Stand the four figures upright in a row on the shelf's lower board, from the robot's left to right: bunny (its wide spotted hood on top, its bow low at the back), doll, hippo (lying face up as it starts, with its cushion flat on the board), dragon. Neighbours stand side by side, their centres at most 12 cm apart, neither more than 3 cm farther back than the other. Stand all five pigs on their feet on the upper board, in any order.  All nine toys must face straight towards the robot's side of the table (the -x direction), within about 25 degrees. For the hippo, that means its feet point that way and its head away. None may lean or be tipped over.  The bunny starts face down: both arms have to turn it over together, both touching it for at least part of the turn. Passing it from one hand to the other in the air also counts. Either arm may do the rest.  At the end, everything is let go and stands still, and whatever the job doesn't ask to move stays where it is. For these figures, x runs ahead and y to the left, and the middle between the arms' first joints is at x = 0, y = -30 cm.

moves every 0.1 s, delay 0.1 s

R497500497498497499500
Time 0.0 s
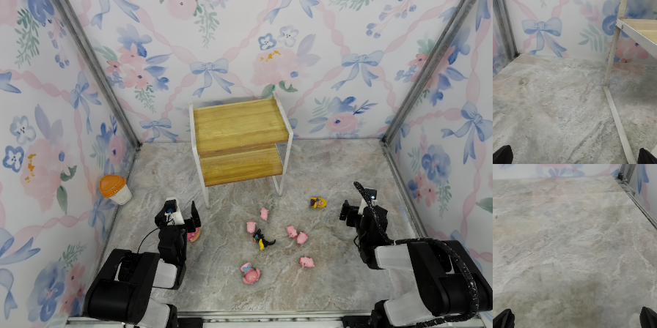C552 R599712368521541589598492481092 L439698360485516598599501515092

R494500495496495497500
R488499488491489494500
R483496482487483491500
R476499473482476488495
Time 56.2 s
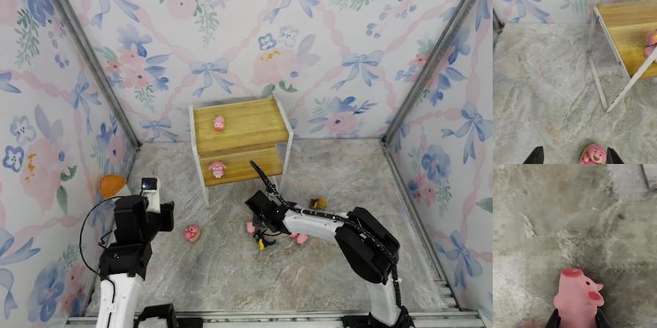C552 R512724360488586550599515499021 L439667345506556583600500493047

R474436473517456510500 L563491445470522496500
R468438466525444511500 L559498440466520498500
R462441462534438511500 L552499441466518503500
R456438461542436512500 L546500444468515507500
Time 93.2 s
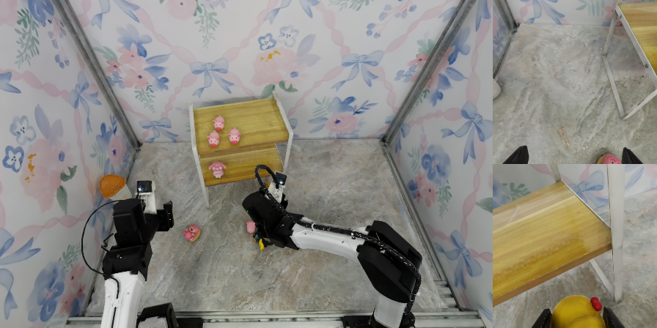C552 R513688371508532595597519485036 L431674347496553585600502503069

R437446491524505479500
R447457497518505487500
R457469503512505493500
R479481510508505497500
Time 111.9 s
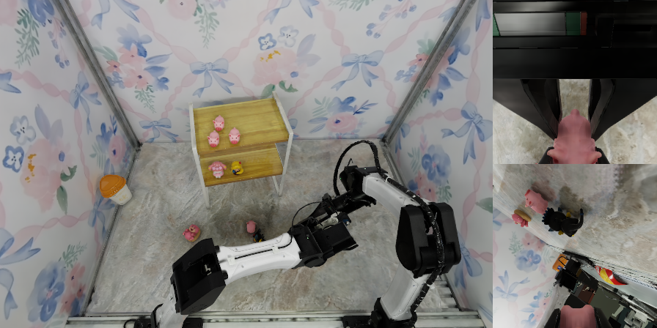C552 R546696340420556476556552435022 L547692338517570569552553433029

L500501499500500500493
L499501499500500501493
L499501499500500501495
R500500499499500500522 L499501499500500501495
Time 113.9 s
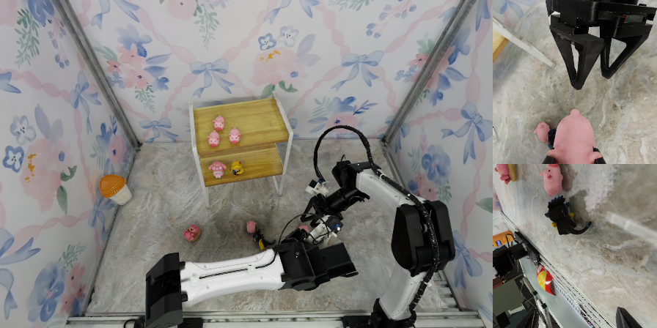C552 R544698341429564473563576514058 L534673324514564575573544448026

R474506510561453510509 L446420523511473472500
R474505509560454510512 L451422538511476472500
R473504509558454510508 L454426550511478472500
R473504509557454510512 L459433559511481474500
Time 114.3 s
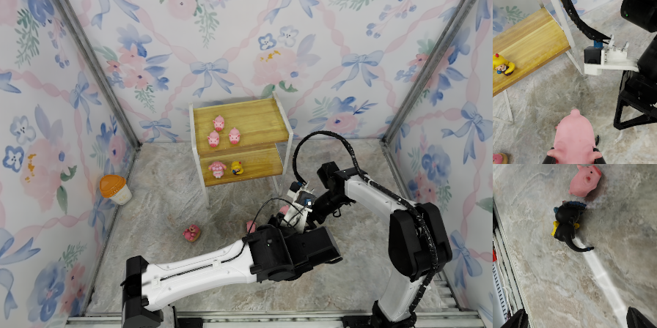C552 R537704340433571476536558573074 L520654331509556583592527472026

R472502509556454510509 L465439563511485475500
R471502509555456510505 L473447566511489479500
R470501510553458510500 L479452568510493482500
R470502507545465509500 L488461569508497487500
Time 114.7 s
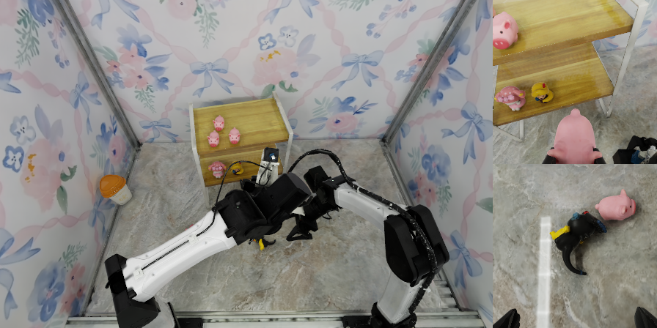C552 R530708340436575480492519598084 L507641352500548588599511494026

R471504504537471508500 L496474571506500492500
R477505500525481506500 L502486566505502495500
R482505499516488504500 L503490559505502496500
R488501502510494502500 L505488544506502494500
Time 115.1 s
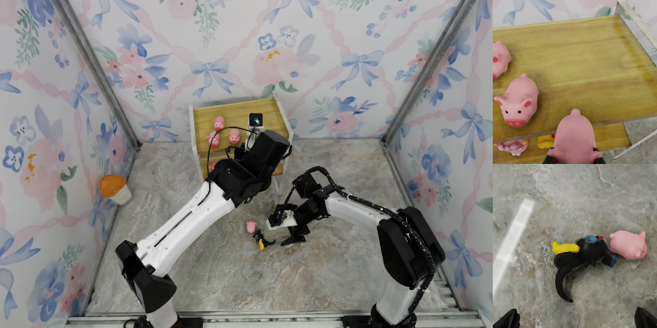C552 R523712339437576484465490593084 L502638375496546589600505502026

R492498504507497502500 L505485533508502493500
R495498504505499501500 L504491518506503495500
R496498504504499501500 L503497511505503496500
R496499503504499501500 L503503506503502497500
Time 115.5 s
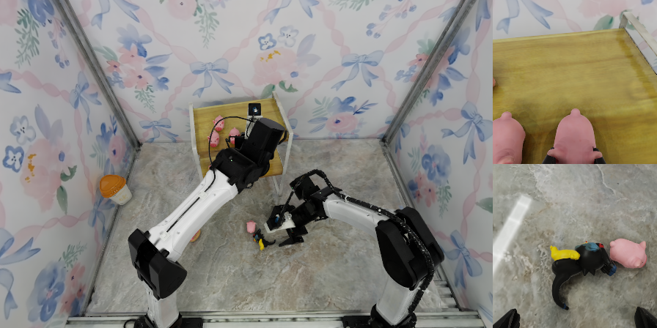C552 R521713339436576485462486591084 L502639385497543590600503502026

R496498503504500501500 L501505503502502498500
R497498502503500501500 L499506499
R498499501 L498508498498502501500
R499498501 L498507498497502502500
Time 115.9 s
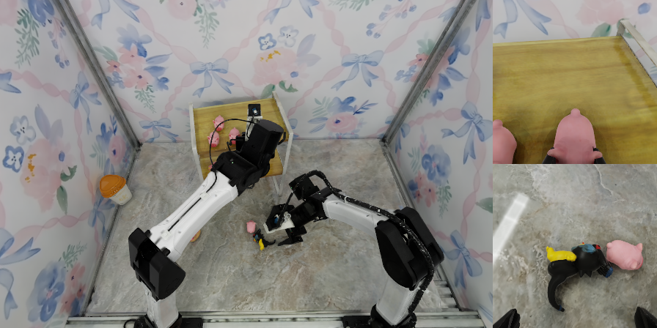C552 R520713340436576486461483591084 L503639387498540592600500502026

R500498500 L498507498497502502500
R500498499 L498507498497502502500
R500498499 L498507498497502502500
R500497500 L498507498497502502500
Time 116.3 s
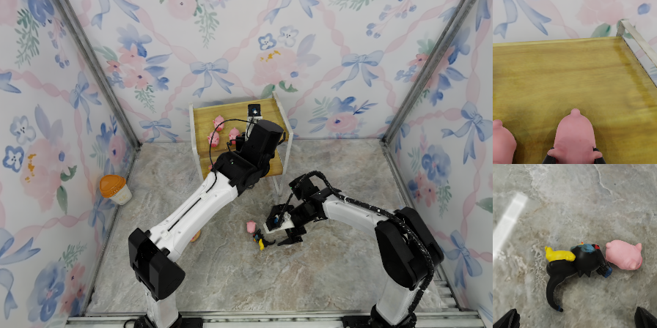C552 R520713340436576487461483590084 L503639387498539592600500502026

R500497500 L498507498497502502500
R500497500 L498507498497501502500
R500497500 L498507498497501502500
R500498500 L498507498497500502500
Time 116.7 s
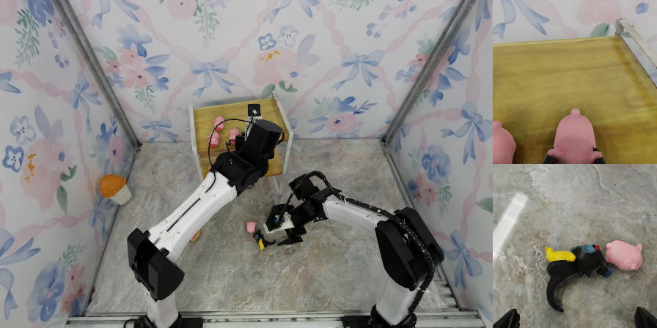C552 R520713340436576487461483590084 L503639387499540592600500501026

L498506498497500502500
L499506498
L499505498
L499505498
L499505498
L499505498
L499505498
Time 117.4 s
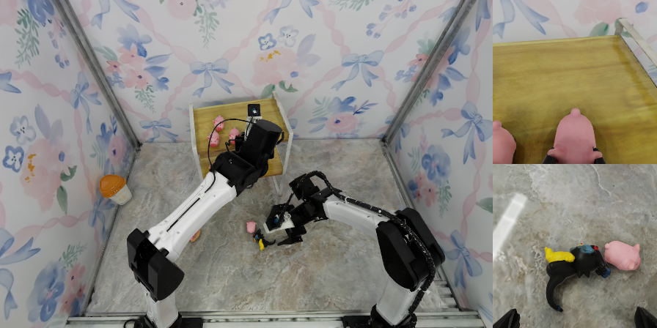C552 R520713340436575487461482591084 L503639387500540592600500500026

L499505499
L499505499
L499504499
L499504500
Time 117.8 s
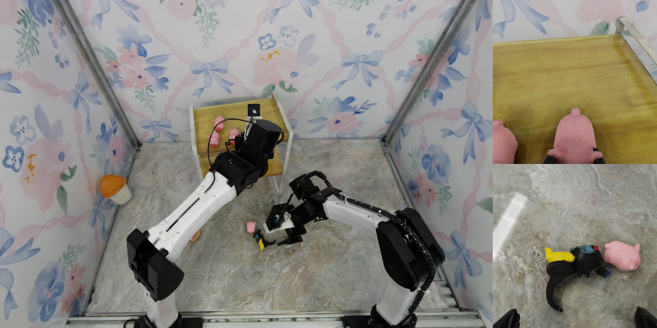C552 R520713340436575487461482591084 L503639386499540591600500500026

L500504500
L500502500
L500500500
L500500500499500500516
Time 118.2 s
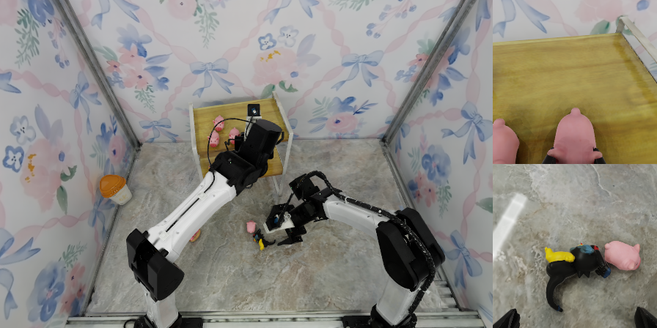C552 R520713340436575487461482591084 L502639386499541591600501500026

L502501501500500500516
L503496504503500498510
L507493506504501496500
L508491503504501496500
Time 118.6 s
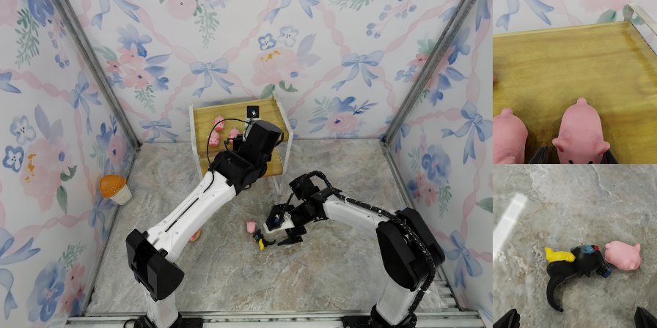C552 R520713340436576487461483591084 L501641385497545589600504501041

L508490500504501496500
L508485493504501497500
L508480486504501497500
L504478477504502495500
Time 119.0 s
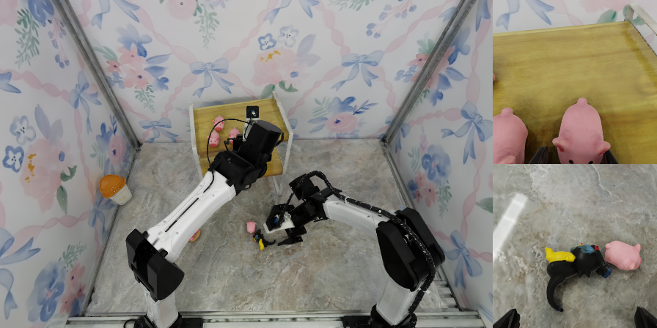C552 R520713340436576487461483591084 L501641385497545589600503502041

L503476468503503493500
L498481466504505488500
L494484470505507483500
L492484476509508476505
